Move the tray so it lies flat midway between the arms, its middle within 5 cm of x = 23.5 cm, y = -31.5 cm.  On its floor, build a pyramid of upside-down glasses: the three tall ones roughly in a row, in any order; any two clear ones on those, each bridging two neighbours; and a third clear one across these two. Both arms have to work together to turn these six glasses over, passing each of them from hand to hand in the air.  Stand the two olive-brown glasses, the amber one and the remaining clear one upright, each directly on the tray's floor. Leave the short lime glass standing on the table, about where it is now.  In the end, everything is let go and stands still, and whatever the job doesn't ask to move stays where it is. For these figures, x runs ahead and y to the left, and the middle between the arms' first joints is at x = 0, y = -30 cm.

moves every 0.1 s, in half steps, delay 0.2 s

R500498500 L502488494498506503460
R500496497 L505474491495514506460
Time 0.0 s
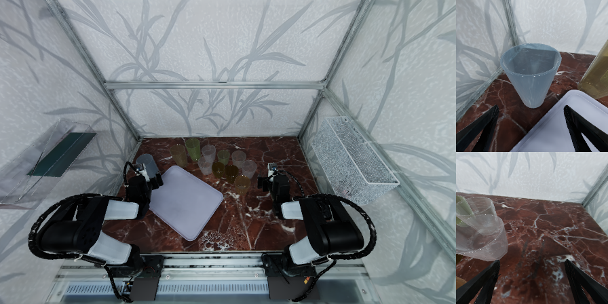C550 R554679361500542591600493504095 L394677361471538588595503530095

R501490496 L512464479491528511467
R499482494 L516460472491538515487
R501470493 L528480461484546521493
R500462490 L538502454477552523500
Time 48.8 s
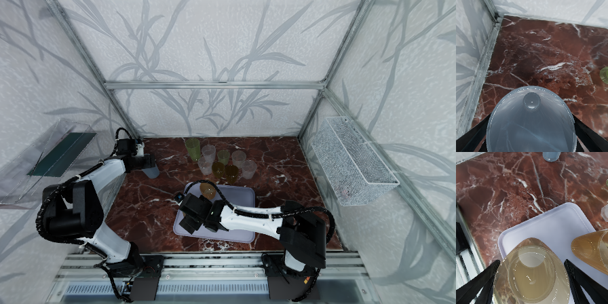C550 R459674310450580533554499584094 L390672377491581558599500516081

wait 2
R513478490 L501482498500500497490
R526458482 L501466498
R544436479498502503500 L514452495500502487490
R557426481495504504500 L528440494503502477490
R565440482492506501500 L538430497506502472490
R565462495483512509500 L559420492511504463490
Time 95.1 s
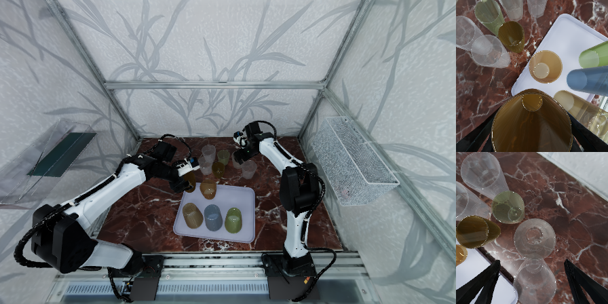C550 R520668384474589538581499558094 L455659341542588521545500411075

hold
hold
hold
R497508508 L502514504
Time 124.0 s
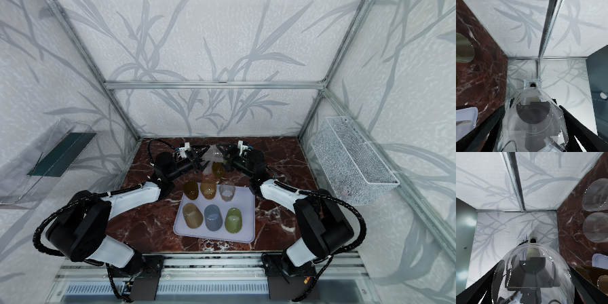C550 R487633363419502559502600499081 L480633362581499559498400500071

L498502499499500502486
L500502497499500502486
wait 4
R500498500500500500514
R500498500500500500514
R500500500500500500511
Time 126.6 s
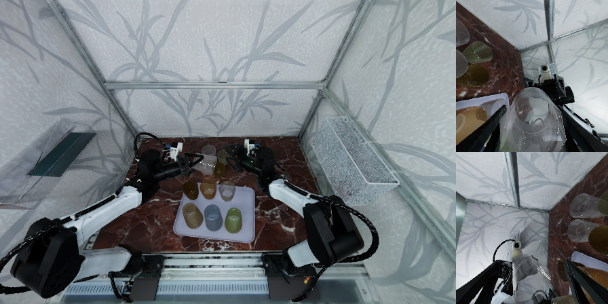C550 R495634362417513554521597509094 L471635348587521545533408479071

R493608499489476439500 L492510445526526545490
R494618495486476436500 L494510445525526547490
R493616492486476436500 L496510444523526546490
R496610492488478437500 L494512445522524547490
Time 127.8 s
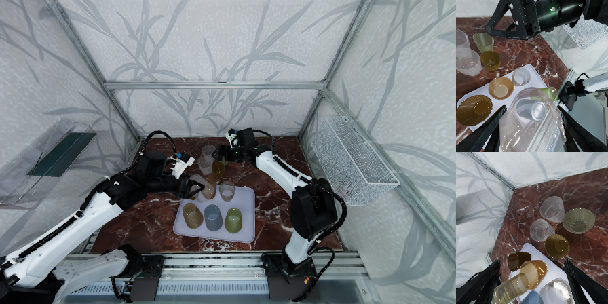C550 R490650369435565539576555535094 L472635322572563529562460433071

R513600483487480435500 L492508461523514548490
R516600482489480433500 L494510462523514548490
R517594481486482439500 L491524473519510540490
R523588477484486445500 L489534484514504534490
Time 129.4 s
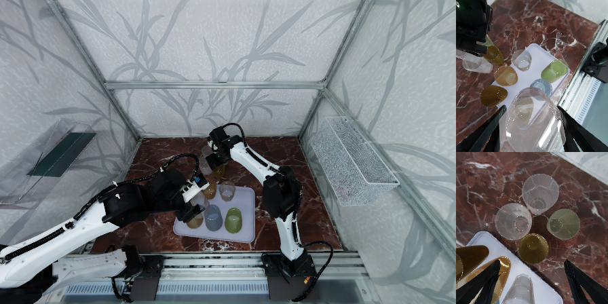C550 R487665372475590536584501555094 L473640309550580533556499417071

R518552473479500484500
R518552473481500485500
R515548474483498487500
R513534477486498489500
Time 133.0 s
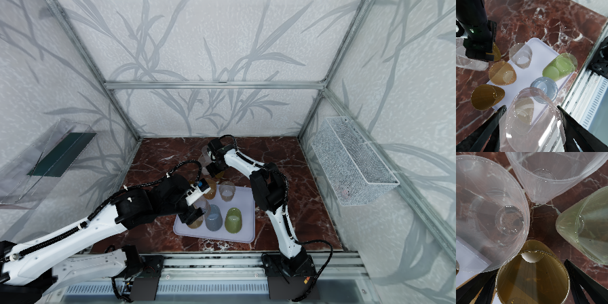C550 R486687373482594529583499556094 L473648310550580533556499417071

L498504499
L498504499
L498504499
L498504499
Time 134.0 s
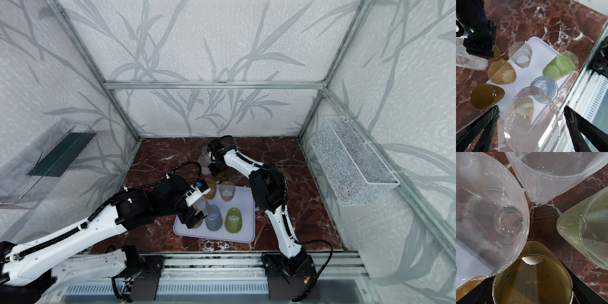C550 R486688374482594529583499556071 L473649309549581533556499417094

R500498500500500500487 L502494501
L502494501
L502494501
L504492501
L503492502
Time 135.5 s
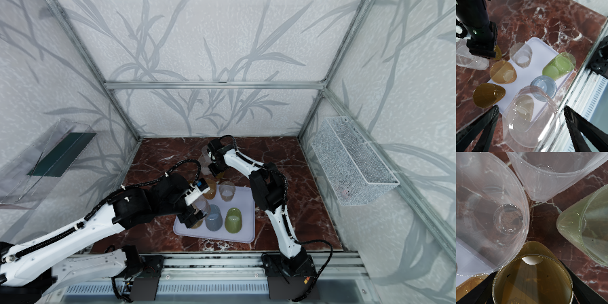C550 R487688373483595528583499556071 L472645309549581532556499417094

R565390462505488504490 L458448551499490504500
R562408462505486504490 L467484563494490508500
R560432455500484503490 L479512570493490509500
R556444450497482500490 L489514573495492506500
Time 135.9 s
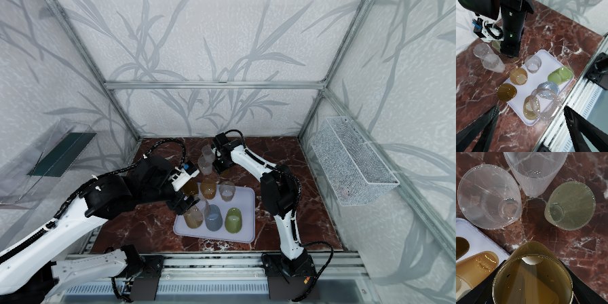C550 R496672369483594530582497557071 L465630318547579540565500424094

R556442450496480502490 L495510575499492502500
R556438450498480503490 L499516580500492500500
R558438444499480504490 L502522582502490497500
R558442441500480503490 L505526585505490496500
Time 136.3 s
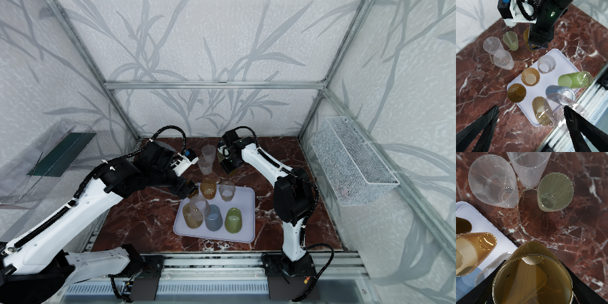C550 R505665364482594527578497562071 L462633331541582540571499429094

R556454434499480502490 L508532585506490495500
R553464432498480503490 L508538585509490495500
R552474426498480503490 L508542585509488495500
R540498425498480503490 L506554580508486496500
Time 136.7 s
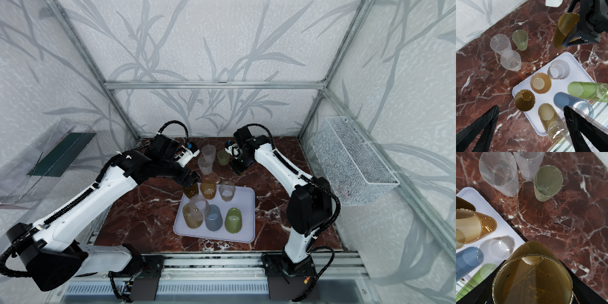C550 R515658356480594527574496567071 L462639343537583542576499435094

R526518424499480504490 L504566576504486498500
R513534427499480504490 L503572575504484498500
R500546442502482507490 L501572577504482498500
R489548456507482508490 L500570576505480496500
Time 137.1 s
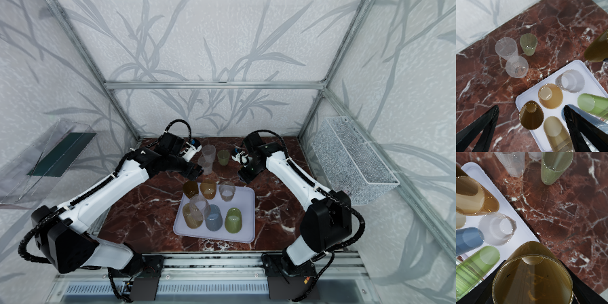C550 R522661344480596522569498572071 L463648354535582545580499439094

R483546464508482509490 L501566571505480496500
R479528478508484509490 L498550554506484499500
R478522486510488510490 L501544544506486499500
R481518493510490510490 L502540537506488499500
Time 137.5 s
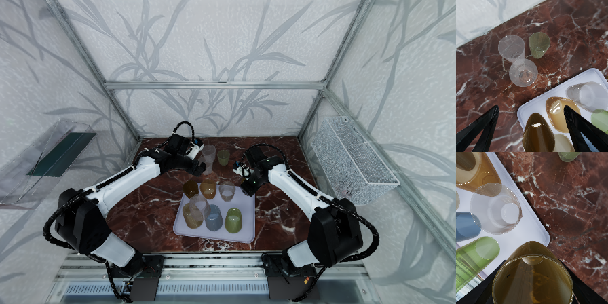C550 R523670337480596519566499575071 L463657363532582547584498445094

R484522488507490510490 L503540535504488498500
R484518488505490509490 L502540530503490500500
R485514491505492509490 L502536524503492500500
R485508491507492508490 L500530520503492500500
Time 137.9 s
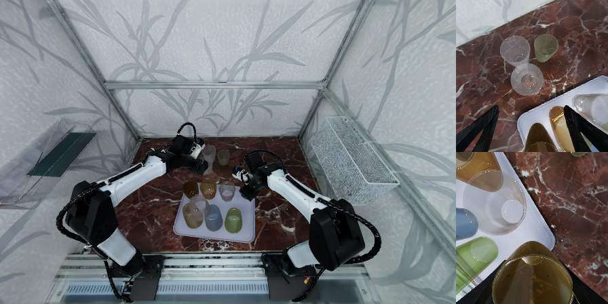C550 R522675335479596520564498577071 L464662368530581550586499449094

R485506491505492509490 L498526519503492500500
R486506489504492508490 L499528517503492500500
R487506490504492508490 L499528517502494501500
R489506489504492508490 L498528516502494501500
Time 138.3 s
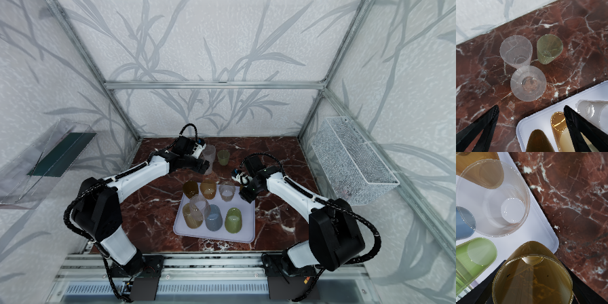C550 R522678334478595520563498578071 L465665370529581551588499452094

R487504490502494507490 L499522512
R487498490502494507490 L498516509
R488494493504494508490 L498510509
R489494491502494507490 L498510506
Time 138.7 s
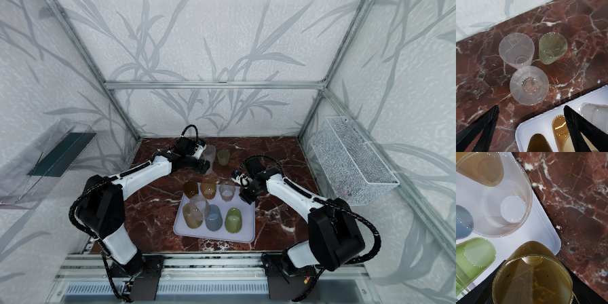C550 R522680334477595520562498578071 L465667371528581551588499453094

R489494491502494507490 L498510506
R489494491502494507490 L498510506
R491496493501496506490 L498512503
R494496495 L497512500
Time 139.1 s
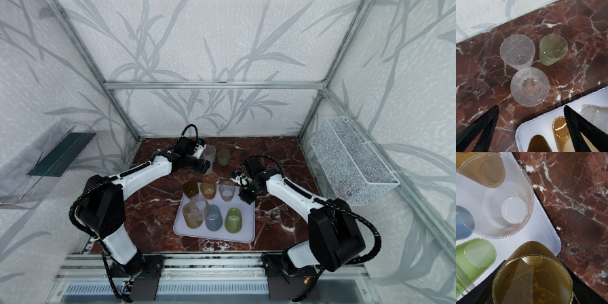C550 R521680334476595521561498579071 L465667372528581552588499453094

L497512498
L497508498
L500504497
hold
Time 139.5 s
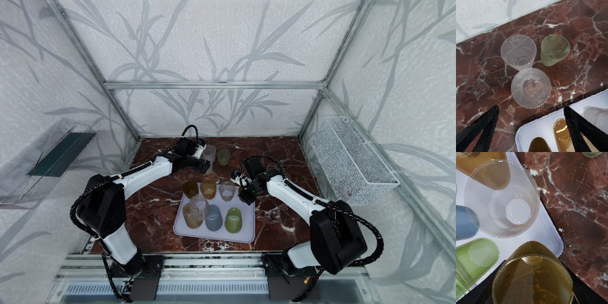C550 R520679333474594521560499580071 L465668372528581552589499454094

hold
R499508502 L505516516
R496514502 L511532531
R496524502 L517544541
R498530503 L519536545
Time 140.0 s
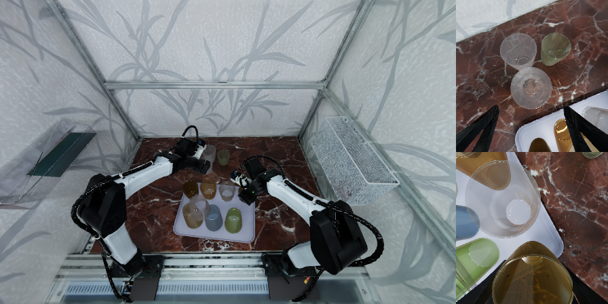C550 R520679333474594521560499580071 L465672373527582551589499454094

R498532506 L519512545506500495500
R498530506 L517496543510500493500
R498528506 L517490541510500493500
R499526504 L514490534509500495500
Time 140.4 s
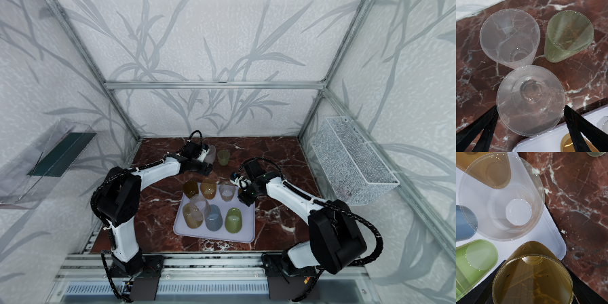C550 R519682333473594522560499580071 L467681377526583549589499454094

R499524504 L514492531506500495500
R500522503 L510488526506500495500
R503522500 L510490523505500496500
R506524495 L508492519505500496500
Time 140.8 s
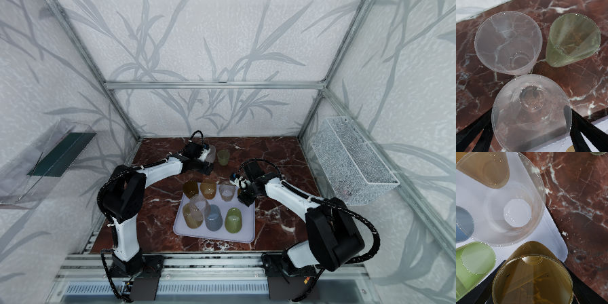C550 R519684334473594522560498580071 L468684379526583550589499455094

R509524492 L507496518505500496500
R508520493 L506492515505500496500
R504512498 L505490514505500496500
R503508502 L504490511
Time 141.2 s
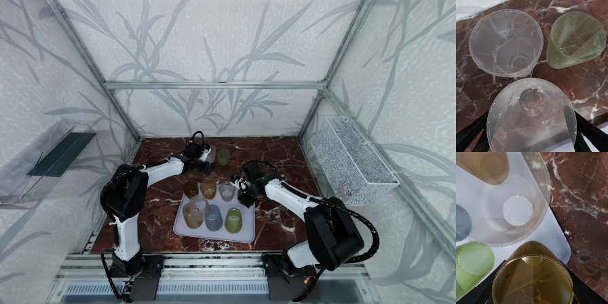C550 R519686332473594521559499580071 L468685380526582550589499455094

R502506504 L504490508
R503506502 L502492507
R503508502 L502492507
R503508502 L502492507
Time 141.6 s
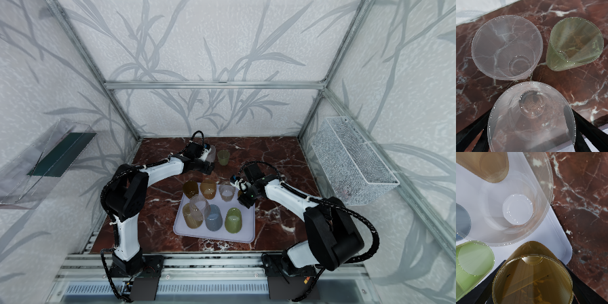C550 R520686332473594521559499580071 L469684381527581552589499455094

R503508502 L502492507
R502506501 L502492507
R502504501 L502492507
L502494504
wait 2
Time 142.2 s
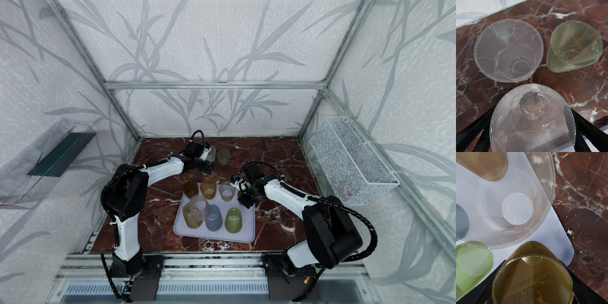C550 R520687332474594520559499580071 L469684382527581552589499455094

hold
R502498501501500498525 L501500498500502500475
R502498501503500500525 L501500498500502500475
R502498501503500500517 L498500499500500500487
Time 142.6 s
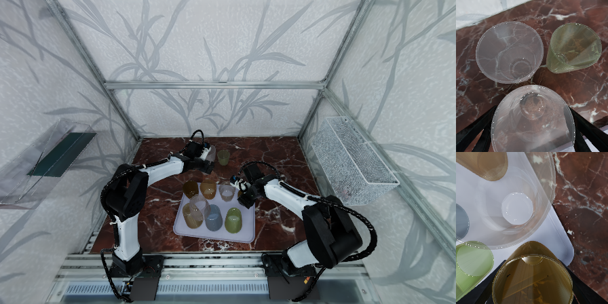C550 R520687332474594520560499580077 L469683382527581552589499455083

L498502499500500500488
L498500499500500500488
L498502499500500500488
hold
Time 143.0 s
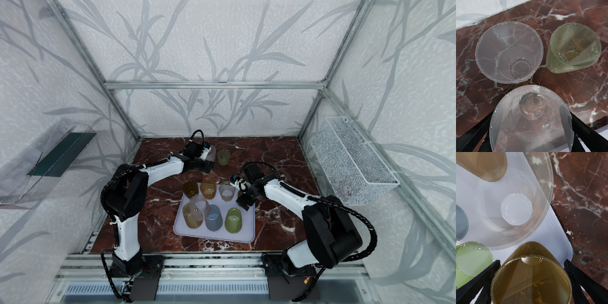C550 R520687333474594521560498580094 L469683382527581552589499455082

hold
hold
hold
hold
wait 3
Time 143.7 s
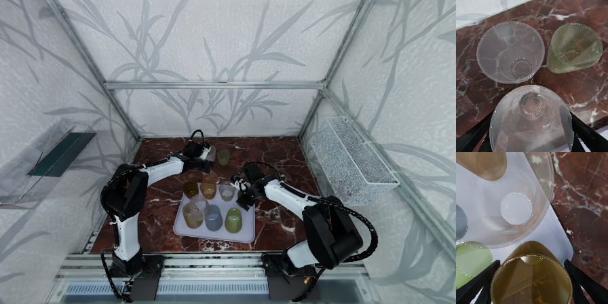C550 R520687332474594522560498580094 L468683382527581552589499455082

hold
R504480495 L500486497
R506460489 L501470496
R509432485 L501462496497498490490
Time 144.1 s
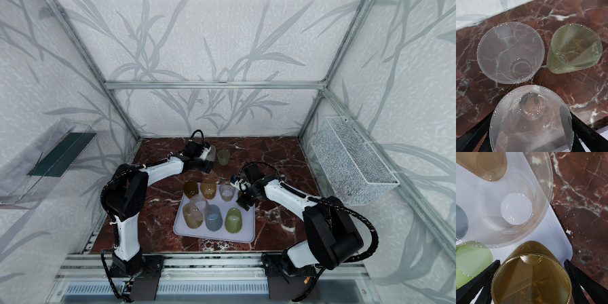C550 R520687332474594522560498580094 L469683382527580553589499455082

R511414483497500500500 L502452494495496484490
R509402485 L503444492493496477490
R509430485494502501500 L505444491494498478490
R508450483487508513500 L510432487495496471490
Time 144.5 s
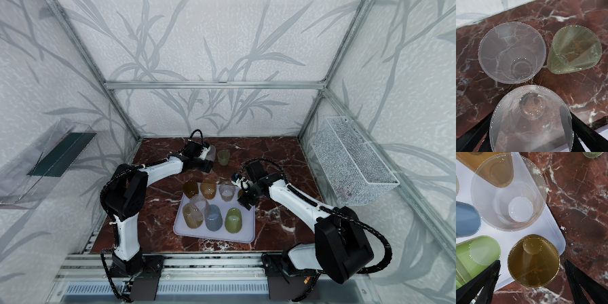C550 R521675331473593524560497580094 L468683382530581551590495457082

R504460485479516527500 L513420487495494464490
R494452495478522538500 L515410481495492458490
R481440505481524548500 L516410479495492454490
R469436511482524552500 L517414478494492452490
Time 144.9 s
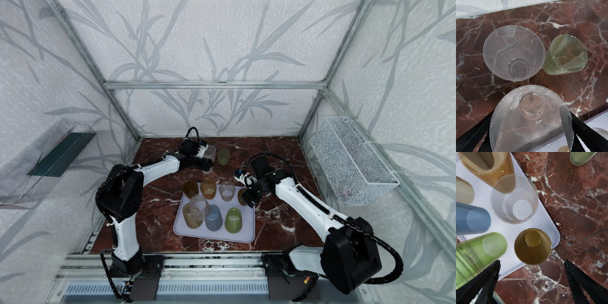C550 R523670330469593522564503577094 L469679381537579549590483460082

R463438515481524554500 L520414480495492451490
R460442519480524555500 L523412483496492449490
R458442525482524557500 L523408483498492448490
R456446534483524558500 L526404482498492448490
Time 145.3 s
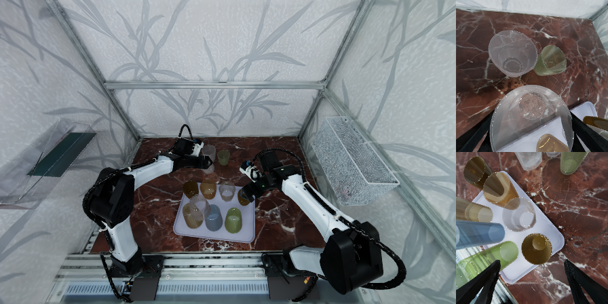C550 R521662332451585521572526564094 L469673377550573547586461469082

R454446540485524559500 L525402484500492447490
R454448543485524559500 L525402484500494447490
R456450544483524558500 L523402483500494447490
R460454542483524558500 L522400484500494447490
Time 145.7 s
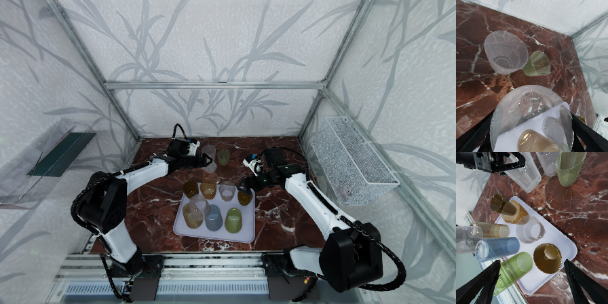C550 R517656336435572524572547551094 L471666374562563547578441477082

R462460539480524558500 L523398483502494446490
R467458540480524558500 L523396483502494446490
R468450541483524558500 L523396483502492446490
R471444544486524557500 L521394483503492447490
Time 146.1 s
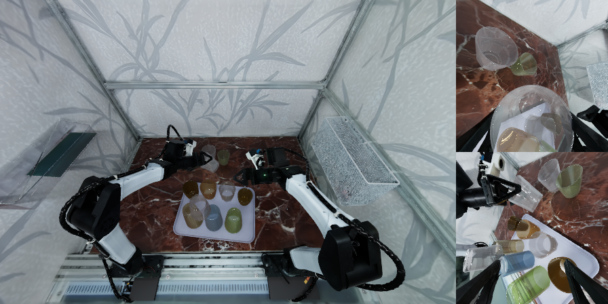C550 R513652341424559528565565538094 L473661371570553548566427484082

R474440543486524557500 L521392483503492447490
R477432543489524557500 L522390482504494445490
R480426543490524558500 L522390482504494445490
R481422541493524558500 L522390479504494445490
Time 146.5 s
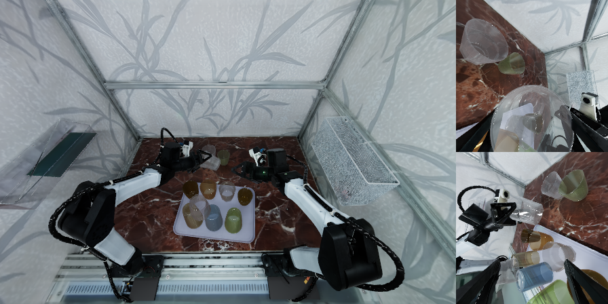C550 R509648346416541536550585519094 L474654369577538552548412494082

R481420541494524556500 L524388476506496446490
R481418541494526556500 L522386474506496446490
R480420543496526555500 L520386475506494446490
R479438537497522546500 L516394479508494453490
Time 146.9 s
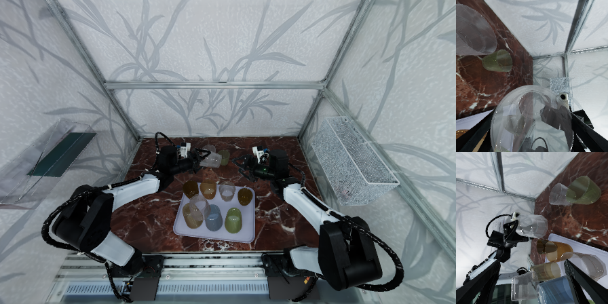C550 R508642351414525545532595507094 L476649367580526554530405501082

R482456534500518536500 L512404484511494463490
R484466528501516528500 L507412488512494469490
R486472525503514522500 L504420488512496474490
R486474525503514520500 L504424488512496474490
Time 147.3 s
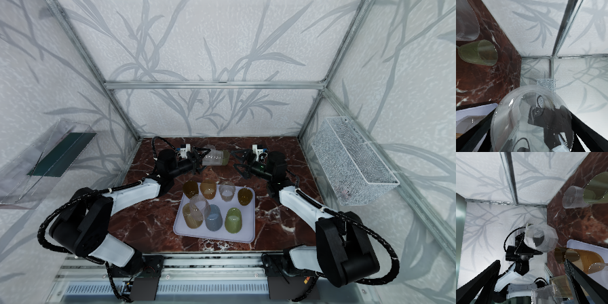C550 R504635354416510553511599499094 L479642364581513557512401506082

R487478523504512518500 L504426488513496477490
R491484518505510514500 L504432488513498480490
R496486515505508509500 L503436490514498485490
R500488513505506506500 L502438491516498489490
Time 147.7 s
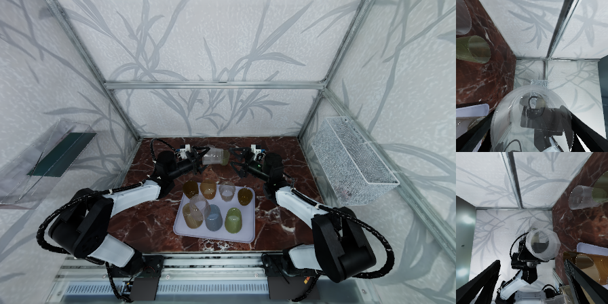C550 R502634356418505556505600497094 L479640364581508558505400507082

R499488512506504505500 L502442491515500491490
R498490509508502503500 L503442490516500492490
R498490509508502503500 L503444490516500492490
R497492508506502502500 L502448491515500491490
